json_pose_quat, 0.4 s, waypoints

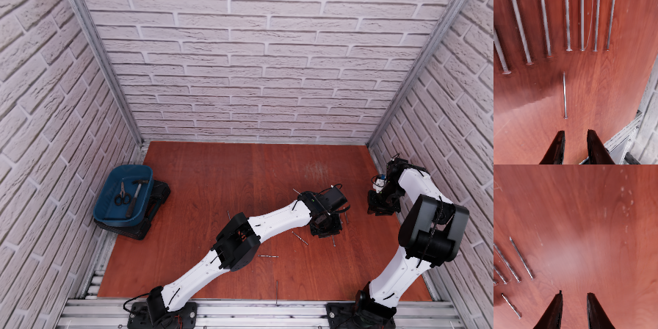R 327 -432 76, -1 1 -100, -27 -96 0, 22. L 250 -260 63, -3 -55 -83, 0 -83 56, 21. Camera -106 74 887, 63 -2 -78, 0 -100 3
{"right": {"position": [0.327, -0.432, 0.076], "rotation": [0.003, -0.990, 0.138, 0.008], "gripper": 0.022}, "left": {"position": [0.250, -0.260, 0.063], "rotation": [0.290, 0.957, -0.006, -0.012], "gripper": 0.021}}

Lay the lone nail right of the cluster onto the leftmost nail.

{"right": {"position": [0.326, -0.432, 0.076], "rotation": [0.003, -0.990, 0.137, 0.008]}, "left": {"position": [0.251, -0.259, 0.087], "rotation": [0.297, 0.955, 0.000, -0.002], "gripper": 0.022}}
